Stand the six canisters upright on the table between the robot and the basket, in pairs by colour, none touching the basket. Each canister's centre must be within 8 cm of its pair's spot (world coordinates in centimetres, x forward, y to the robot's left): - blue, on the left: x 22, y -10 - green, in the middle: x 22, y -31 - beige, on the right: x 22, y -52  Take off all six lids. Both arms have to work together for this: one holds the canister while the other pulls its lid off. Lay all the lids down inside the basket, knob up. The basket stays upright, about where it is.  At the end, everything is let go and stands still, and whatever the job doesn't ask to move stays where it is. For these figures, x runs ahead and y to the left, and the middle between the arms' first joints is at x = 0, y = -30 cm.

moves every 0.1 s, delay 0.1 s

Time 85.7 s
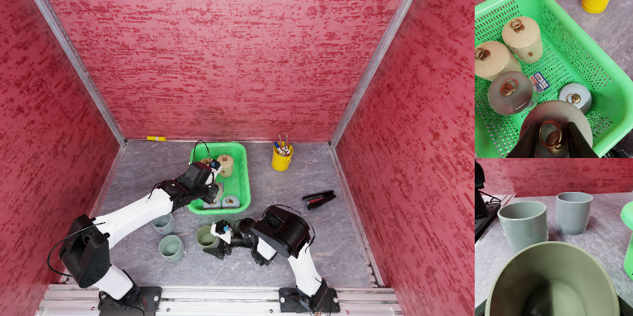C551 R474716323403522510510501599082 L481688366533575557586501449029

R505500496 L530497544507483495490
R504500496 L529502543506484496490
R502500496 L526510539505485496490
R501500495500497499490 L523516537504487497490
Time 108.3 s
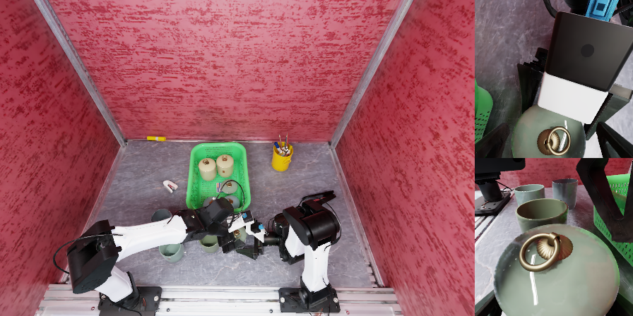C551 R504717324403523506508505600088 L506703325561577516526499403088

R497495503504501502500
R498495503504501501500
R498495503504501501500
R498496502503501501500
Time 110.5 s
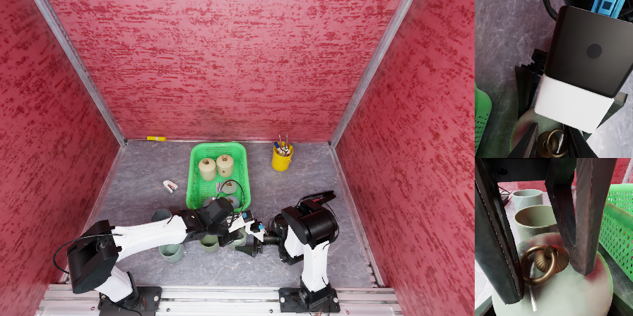C551 R504716325403521509509501600080 L507702326563576516526499404023

L496506497499500504500
L495506497499500504500
L496506497499500504500
L495499497499500502500
L495492496
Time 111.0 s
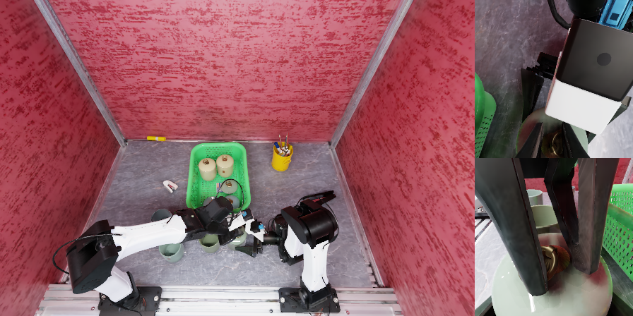C551 R503716325403521509509501600080 L507702326563575517527500404018

L493479497500498498500
L492466498501496495500
L490463501503491489500
L492462504506487484500
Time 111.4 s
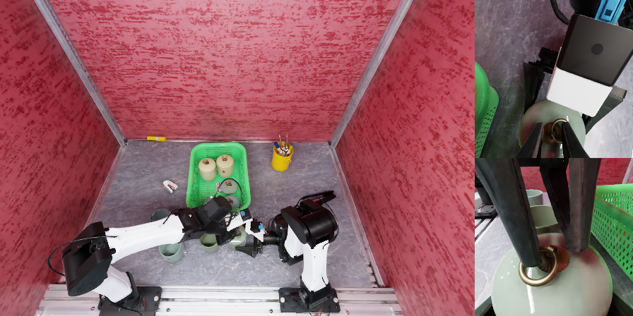C551 R503716325403521508509501600080 L504699326561577518529500404018

L487467513506481484500
L486467523507477485500
L486464534506474488500
L483464540505473491500
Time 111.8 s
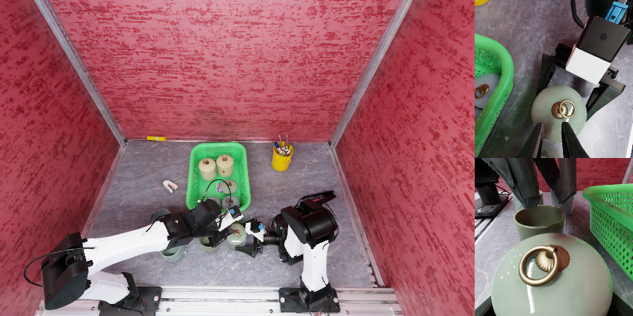C551 R503716325403521508509501600080 L498695326561573530544500410018

L482467546502472495500
L483467548501472497500
L487469549502474496500
L487480549501475497500
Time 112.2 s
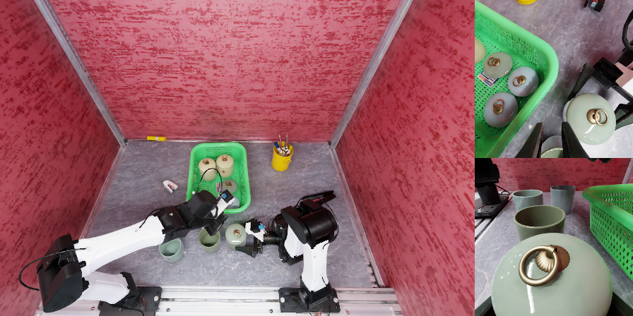C551 R503716325403521508509501600080 L491689338551573546565501424018

L485490549500476498500
L487490550501478497500
L489488551503479495500
L491487551505480494500
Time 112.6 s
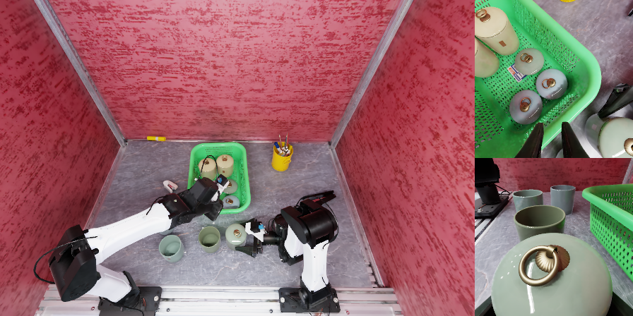C551 R503716325403521508509501600080 L486689351537576554581502441018

L492490551505481494500
L493493551505481494500
L493497551506481494500
L494499550507481494500
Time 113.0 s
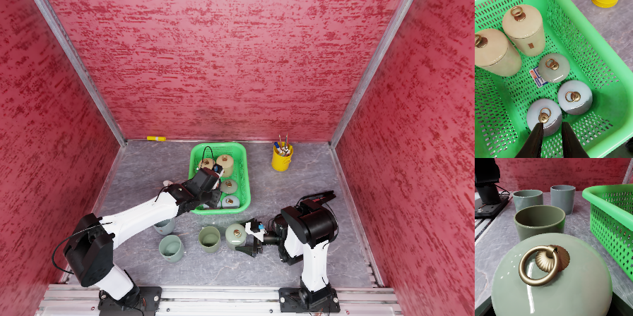C551 R503716325403521508509501600080 L481693364526577558590503456018

L495504548507481494500
L496505547508481493500
L497509545508481493500
L497512542508481493500
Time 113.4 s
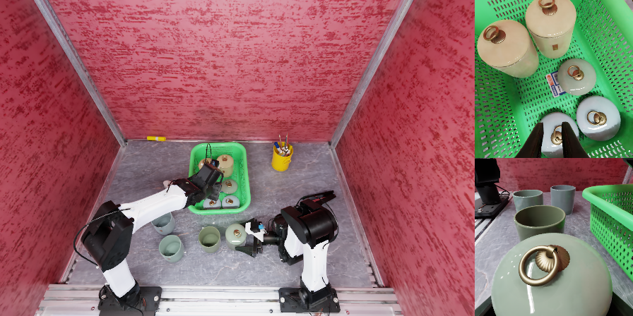C551 R503716325403521508509501600080 L477701374514578561596505472018

L498514540508481493500
L499514537508482493500
L501504532508486493500
L502501529508488493500
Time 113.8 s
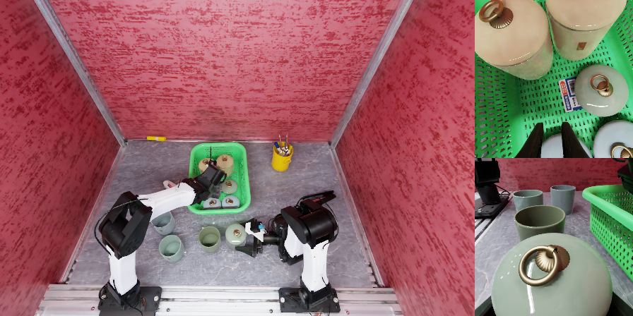C551 R503716325403521508509501600080 L475712380503579561599506487018

L503499526508490493500
L503500526508491493500
L503502523507492494500
L503498521507494494500
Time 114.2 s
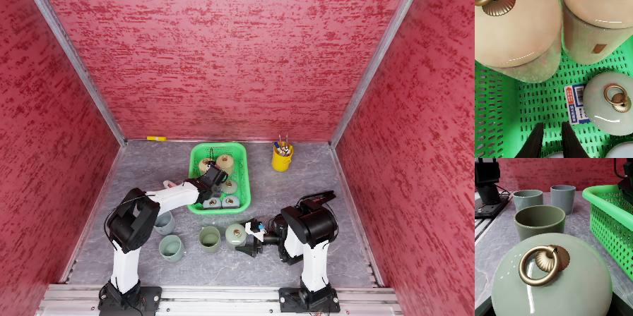C551 R503716325403521508509501600080 L474717383499579561600506494018

L504495520506495494500
L505493519506496494500
L505495518506496495500
L505498516505496495500
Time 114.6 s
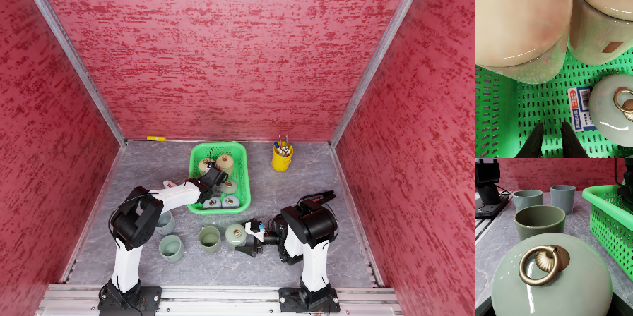C551 R503716325403521508509501600080 L473719384498580560600505496018

L504499515505496495500
L505498516505497495500
L505494516506497495500
L505492517506497494500
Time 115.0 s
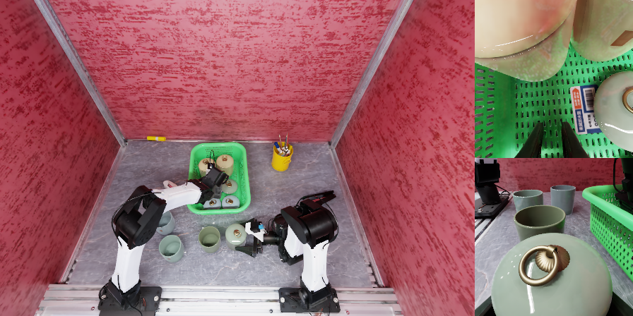C551 R503716325403521508509501600080 L473722384497581559600506497018

L506490517506497494500
L506489517506497494500
L506490516506498494500
L506491515506498495500
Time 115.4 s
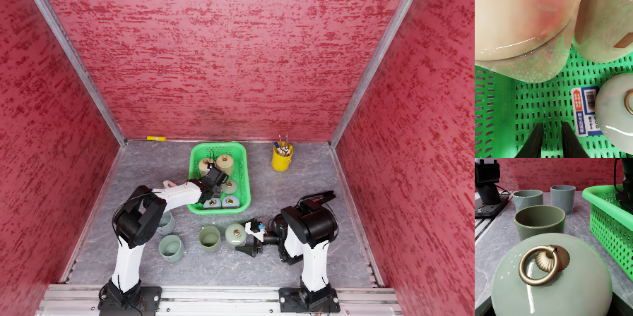C551 R503716325403521508509501600080 L473722385497581559600505498018

L505493513505498496500
L505494509504499497500
L503496505503500498500
L501498502
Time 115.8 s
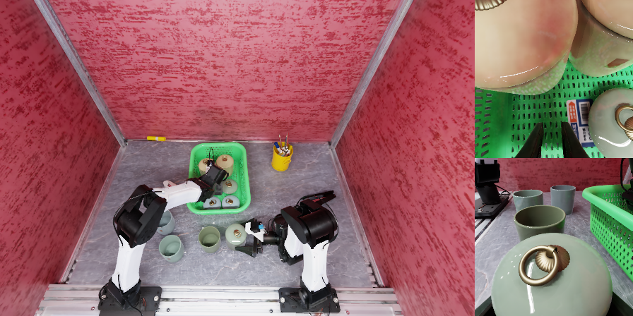C551 R503716325403521508509501600080 L474720388499578562600502500018

hold
L499501498
L498501498
L498501498
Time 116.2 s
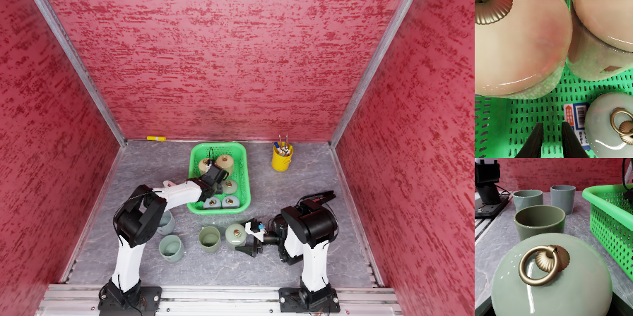C551 R503716325403521508509501600080 L475720389500577564600501500018

L498501498
L498501498
L498501498
L498501498
L498501498
L499501498
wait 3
L503493493500503500520
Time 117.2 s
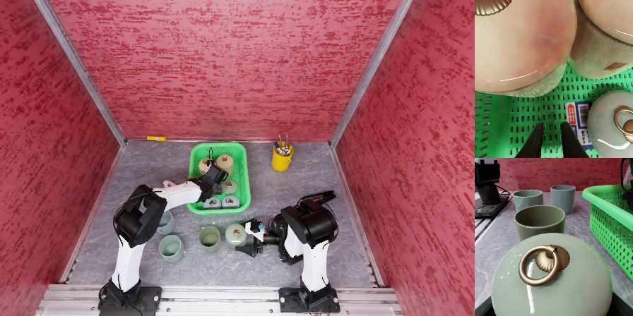C551 R503716325403521508509501600080 L474720388499578563600501500018

L506487487499506500520
L512472475500512500511
L520454467501518498500
L527443459501523497500
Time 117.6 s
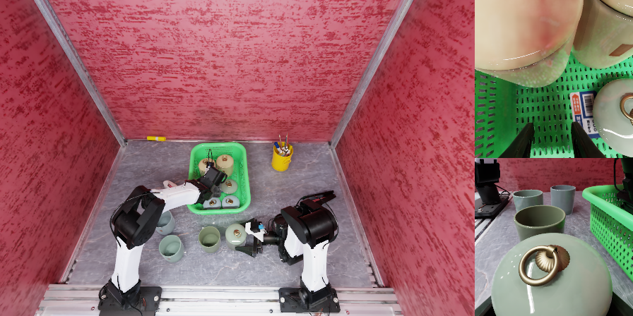C551 R503716325403521508509501600080 L473719384500579561600503496037

L531442455501527497500
L528455455499528499500
L524470454498528501500
L523481454497529502500
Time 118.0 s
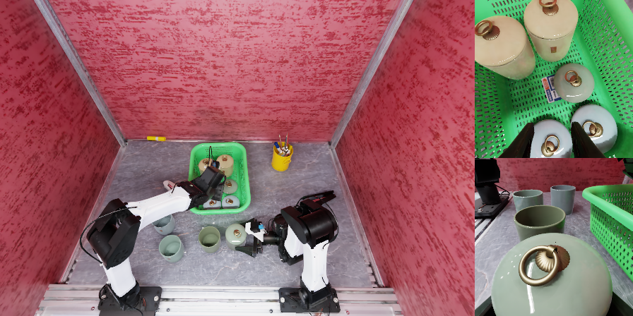C551 R503716325403521508509501600080 L481702373517576562596500473037

L523484453497530502500
L524482454498531500500
L525479455499532499500
L525480454499532499500
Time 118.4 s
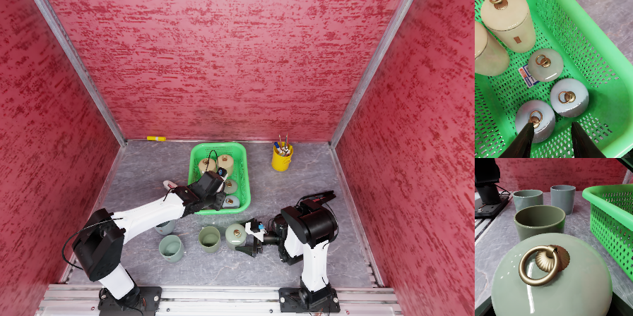C551 R503716325403521508509501600080 L486697361531578554586502449037

L526483452499532499500
L525488450499533499500
L524491448499533499500
L523495449499531498500
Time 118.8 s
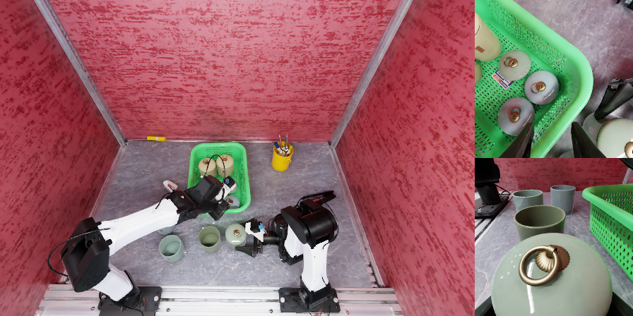C551 R503716325403521508509501600080 L492693349544578543568502427037

L522496452499529498500
L518496461499523497500
L515496467500520497500
L513496471500517497500
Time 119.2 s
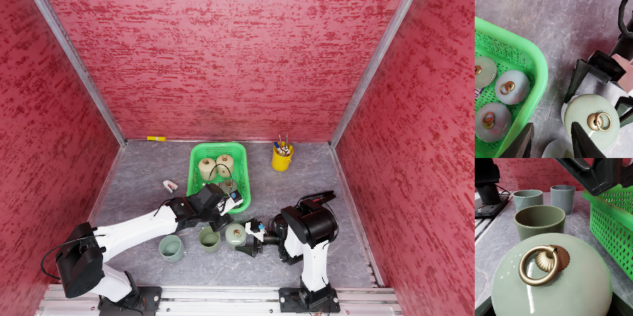C551 R503716325403521508509501600080 L496695337553579531549501413037

L513495473500515496500
L513493477500513496500
L512492480500512496500
L511490485500509495500
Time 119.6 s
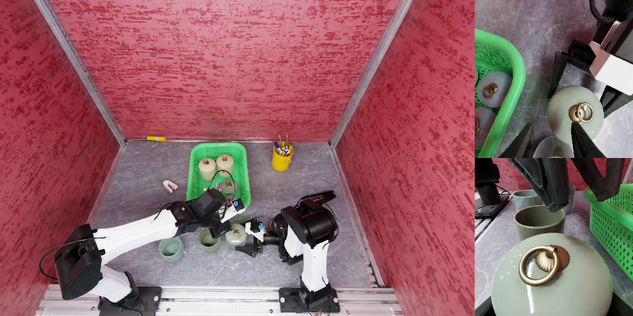C551 R503716325403521508509501600080 L498696331555580524539501408037

L511491485500509495500
L510492484500509495500
L511492483500509495500
L512491483500509495500
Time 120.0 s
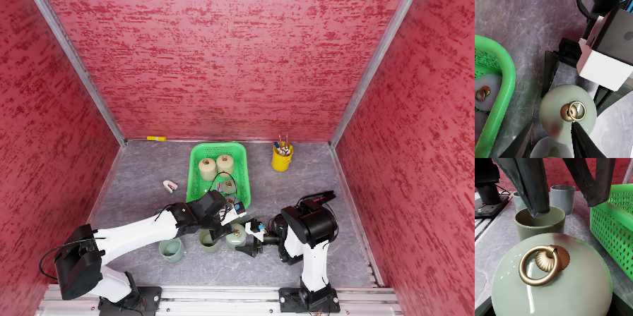C551 R503716325403521508509501600080 L499697329556580521534501406037

L512489486501508495500
L511488489501507495500
L509488492500505495500
L509488493500505495500
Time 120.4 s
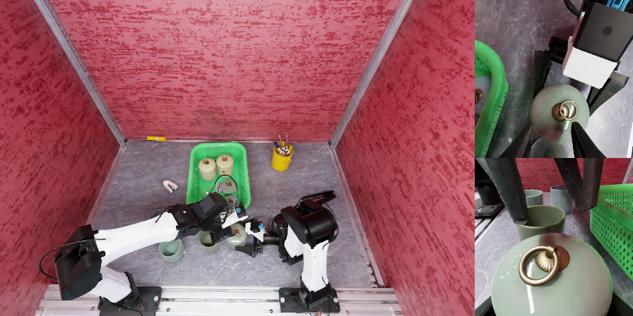C551 R503716325403521508509501600080 L499697327556580519531501405037

L509488493500504495500
L508488493500504495500
L508489494500503495500
L506490497501503496500
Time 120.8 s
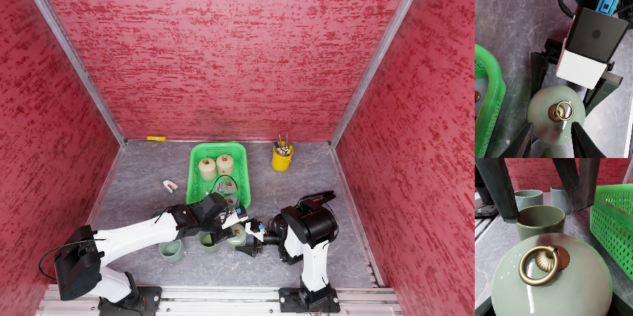C551 R503716325403521508509501600080 L500697325558580517529500404037

L504494499501502497500
L503497500
L502499501
hold
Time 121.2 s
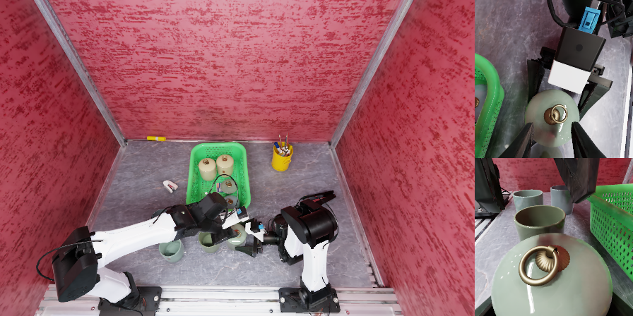C551 R503716325403521508509501600080 L501695325561578516527499404037

hold
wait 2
L503504500
L507507500
L509513500
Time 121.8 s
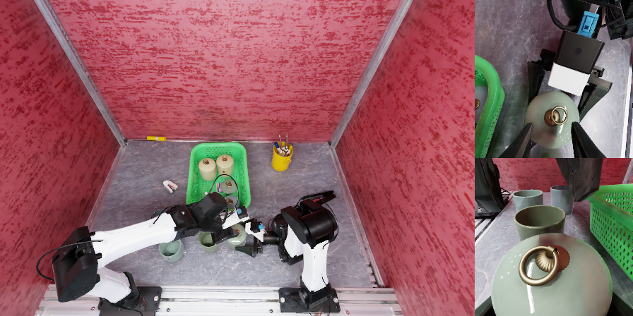C551 R503716325403521508509501600080 L502694325562577517526500404037

L508519501
L506524502498498503500
L503525502498497503500
L500525501498497504500
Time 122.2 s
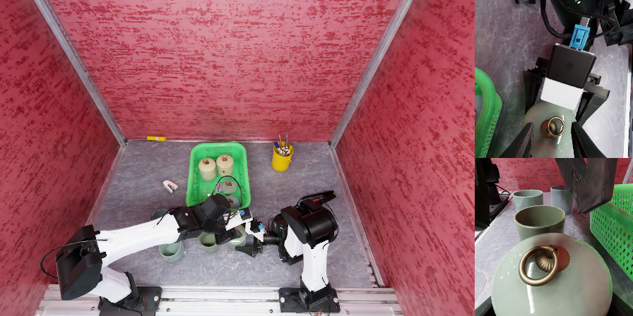C551 R503716325403521508509501600080 L505695324564575516524501403037

L498525501498497504500
L497525502498497504500
L496526502498497504500
L495525502498497504500
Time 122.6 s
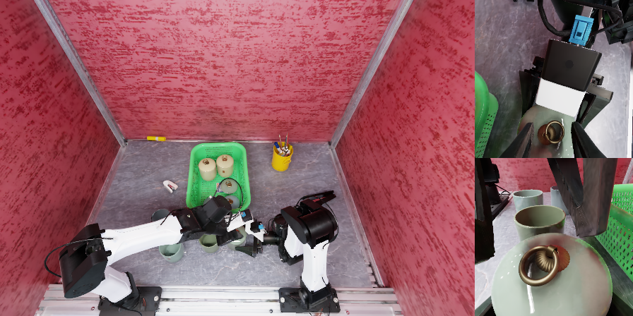C551 R503716325403521508509501600080 L506698324564575516524501403037

L496521502498497504500
L496518502498497504500
L496517502498497504500
L495517502498497504500
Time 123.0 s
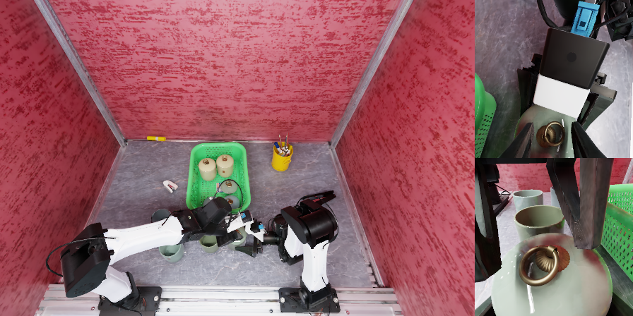C551 R503716325403521508509501600080 L506699324564575516524501403037

L495517502498497504500
L495516501498497504500
L496510501498497503500
L498503501
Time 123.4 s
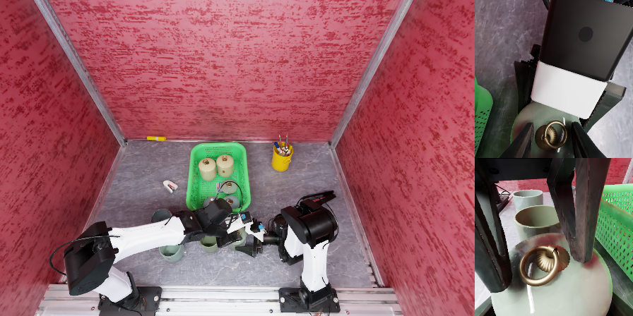C551 R503716325403521508509501600080 L505703324562577516526500403037

L498502500
L499502500
L499502499
L499502499
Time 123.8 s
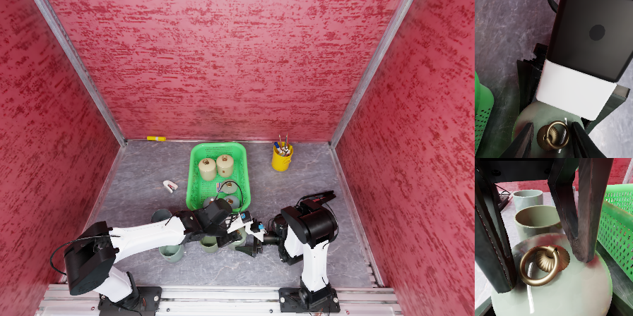C551 R503716325403521508509501600080 L505703325561577517527500404037

L499502499
L499502499
L499502499
L499502499
L499502499
L499501499
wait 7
L499501499500501500480
L499501499500500500480
L498502500500500501487
L498502500500500501487
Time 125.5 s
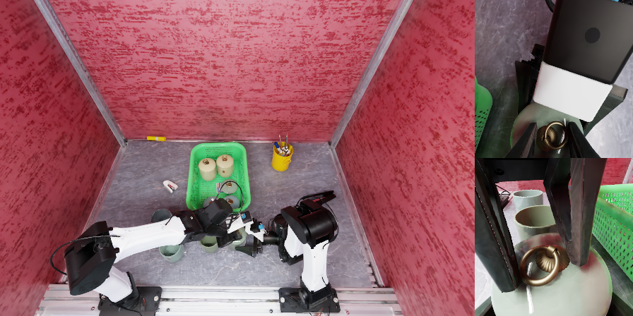C551 R503716325403521508509501600080 L506703325561577516527499404030

L498502501500500501487
L500495501501500498490
L502488502502500496490
L502473501502500495490
L502458500502500493490
L502459500502500493490
L503460501503500492490
R502500501 L504460503504500491490
R503500502 L505460504505500491490
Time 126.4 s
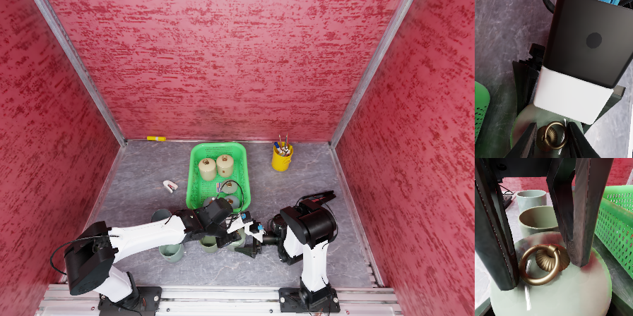C551 R503716324402521506506501600080 L505703324560579514526498404030

R503500502 L505460504505499491490
R503500502 L505460504505499491490
R503500503 L505461505505499491490
R503500502 L505461505505499491490
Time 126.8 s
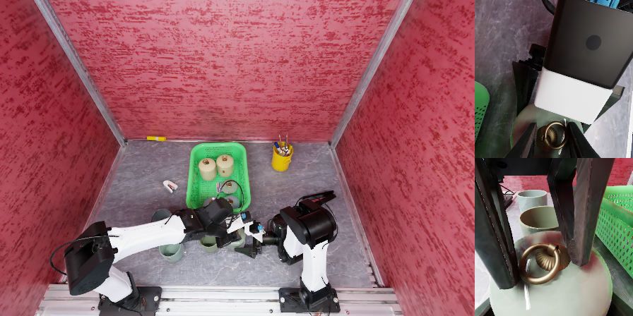C551 R502716324402521506506501600080 L505702323560579514526497404030

R503500503 L505463505505499491490
R503500503 L507470506505500491490
R503500502 L508480507504500493490
R502500502 L507491506503500495490
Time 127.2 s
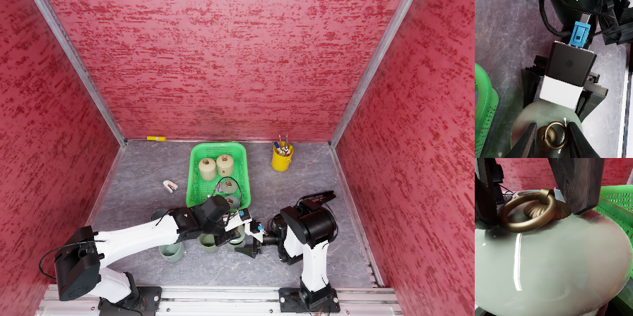C551 R503716324402521506506501600080 L504694323563576516527498404030

L506495504502500496490
L506497503502500497490
L504498502
L503500500
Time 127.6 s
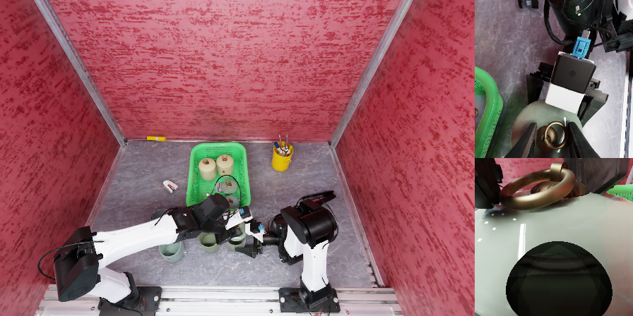C551 R503716324402521506507501600080 L506693325565574518527500404030

L501502499
L500503499
L499503498
L499504498
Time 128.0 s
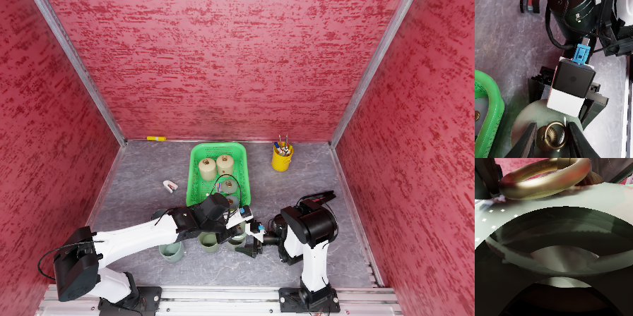C551 R503716324402521507507501600080 L506692325566572519527500404030

L499504498
L499504499
L499504499
L498504499
L499504499
L492489502501496496490
L486474505503491491490
L476469513503484491490
L471464524504478491490
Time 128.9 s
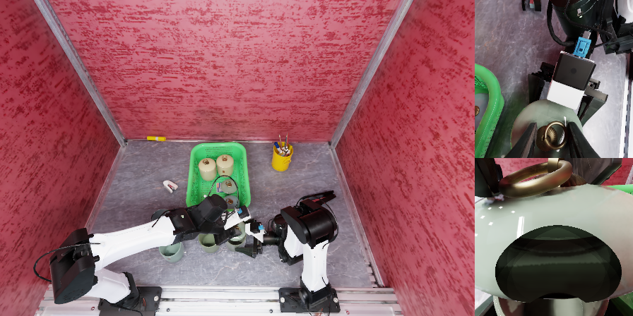C551 R503716324402521507507501600080 L504691324567571521531499405030

L468471532503474494490
L465482533501473498490
L463489533499472501490
L461491533499472502490
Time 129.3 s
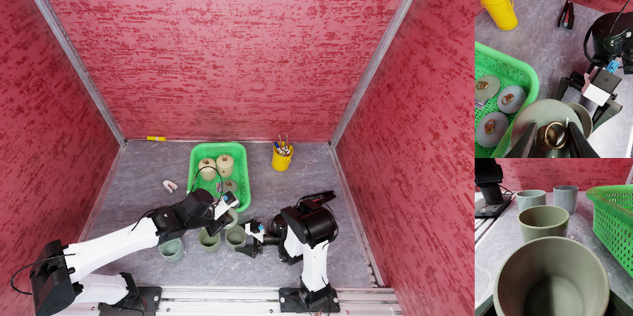C551 R503716324402521507507501600080 L496682333564566539552500415030

L465491536499473502490
L470487540500473501490
L476485545502476499490
L480489548502477499490
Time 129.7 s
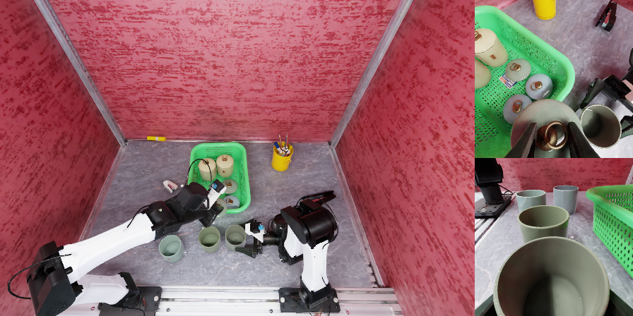C551 R503716324402521507507501600080 L486681343551568553572500431030

L482498549502480499490
L485499550504482498490
L489497551506484497490
L492493553507485496490
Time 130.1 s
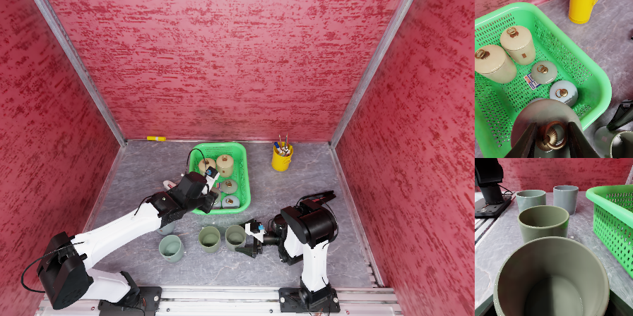C551 R503716324402521507507501600080 L480683357539569561584500446030

L493493553507485497490
L493496553506485497490
L492503549504483498490
L491509546501482499490
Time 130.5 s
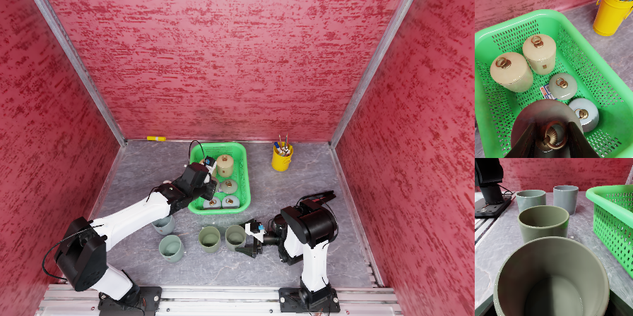C551 R503716324402521507507501600080 L478686371530567568591500459030

L490517539498481501490
L490523535496480501490
L489530526493480502490
L488536519490480503490
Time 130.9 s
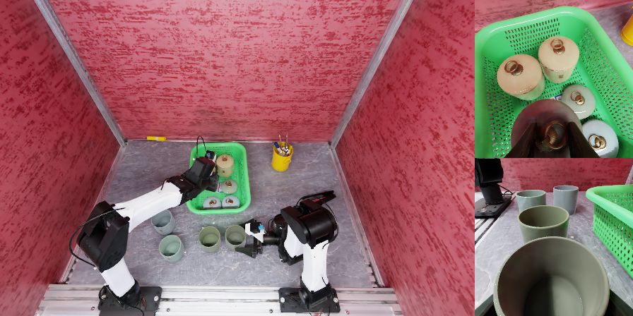C551 R503716324402521507507501600080 L477693382519569570597500474030

L487540514488480503490
L487540511488481503490
L488529508491486503490
L488525506493488503490
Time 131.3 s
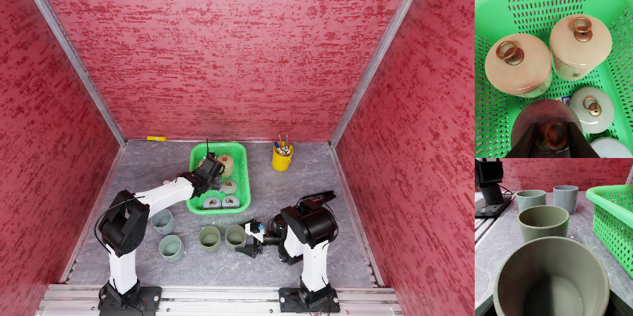C551 R503716324402521507507501600080 L476706386507577564599499490030

L490521506495490503490
L491520508497491502490
L491520507497492503490
L491515506497494503490
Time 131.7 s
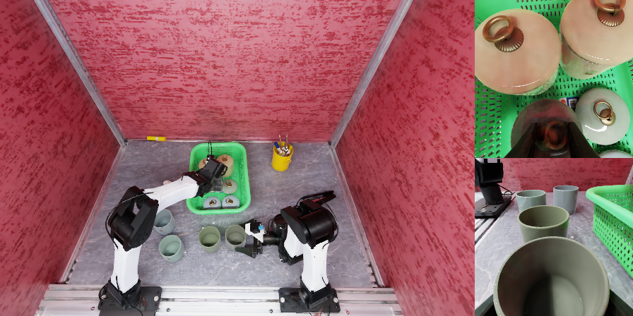C551 R503716324402521507507501600080 L475712387503580560600499497030

L491511505498496503490
L491508503498497503490
L490509502498498503490
L490511500498499503490
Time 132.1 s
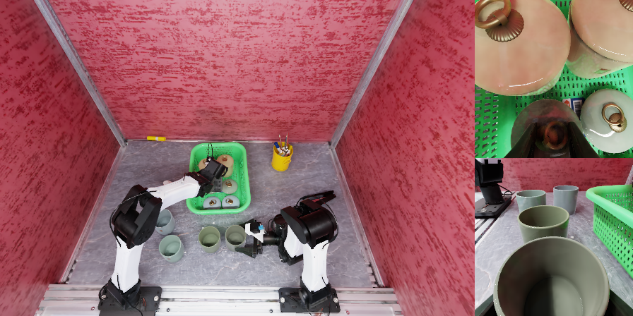C551 R503716324402521507507501600080 L474715388501581558600499500030

L490514499497499503490
L491517498496500503490
L491516497496500503490
L492515497497500503490
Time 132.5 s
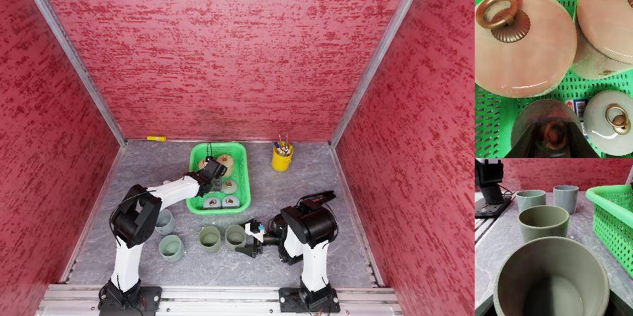C551 R503716324402521507507501600080 L474716388501581558600499500030

L493514497497500503490
L494512498497500503490
L494511498497500502490
L494511499497500502490
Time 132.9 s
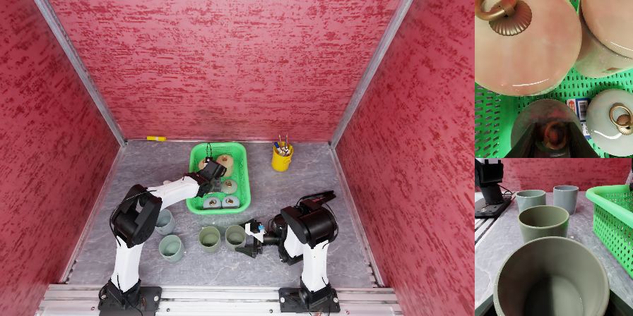C551 R503716324402521507507501600080 L473717388501582558600499500030

L495510498498500502490
L496507498
L498504498
hold
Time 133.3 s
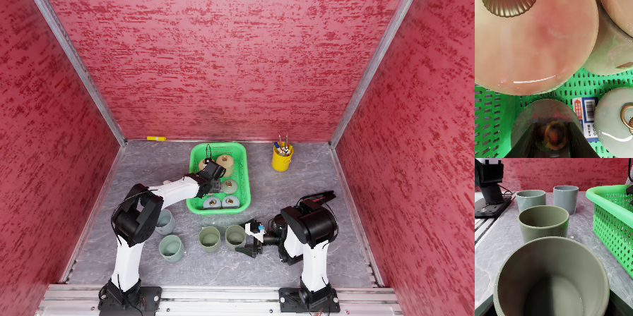C551 R503716324402521507507501600080 L472719387499583556600500501030

hold
R500500501500501499514 L499500500500500501514
R500500501500501499509 L500500500500500501508
R500500501499501499508 L499500500500500501505
